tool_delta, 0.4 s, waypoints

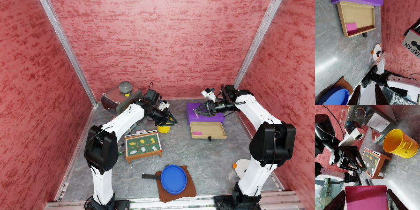R 205 539 480, -92 37 7, 36 81 45, 55. L 79 587 444, 82 57 -5, 56 -82 -10, 18. Camera 803, -1 71 70, 100 2 0

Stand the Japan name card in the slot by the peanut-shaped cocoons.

R498502500499499502490 L497526493489499511501
